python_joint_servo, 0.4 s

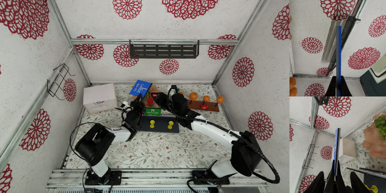R joints 38 89 62 13 -5 66, 378 13 286, 72 67 -20, 14 -42 -90, 44. L joints -37 97 38 70 -27 -102, 404 97 257, 97 -16 18, -12 33 94, 6. Camera -115 75 894, 63 -1 -78, 0 -100 0
right.servo_j([0.656, 1.550, 1.090, 0.225, -0.081, 1.156])
right.gripper.move(0.044)
left.servo_j([-0.647, 1.685, 0.669, 1.216, -0.472, -1.776])
left.gripper.move(0.006)

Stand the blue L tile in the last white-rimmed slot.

right.servo_j([0.673, 1.606, 1.148, 0.292, -0.025, 1.168])
left.servo_j([-0.659, 1.681, 0.676, 1.283, -0.458, -1.781])
left.gripper.move(0.000)
